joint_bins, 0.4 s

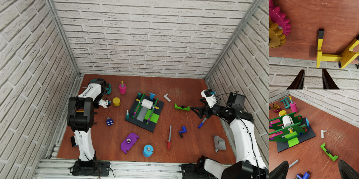R joints -20 66 59 -45 -47 -44, 305 -282 251, 64 55 -54, 65 -76 0, 89. L joints -1 115 85 -63 -30 79, 364 380 81, -4 50 -87, -99 -15 -4, 32. Camera -111 93 905, 61 -2 -79, 2 -100 4

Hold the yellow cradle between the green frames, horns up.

128 128 128 128 128 128 244 133 129 123 137 129 133 87
